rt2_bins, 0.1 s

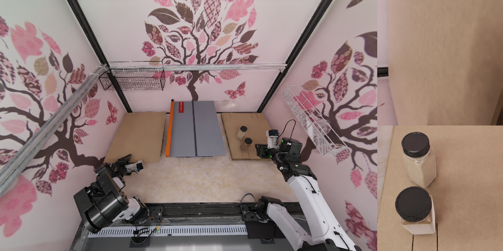R 289 -350 192, 79 -4 -61, -5 -100 -1, 61. L 285 433 69, 89 -8 -44, -45 -11 -89, 46. Camera -58 63 800, 64 0 -77, -2 -100 -1

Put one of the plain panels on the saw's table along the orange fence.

0 128 128 128 128 128 128 86 127 129 139 133 116 127 185
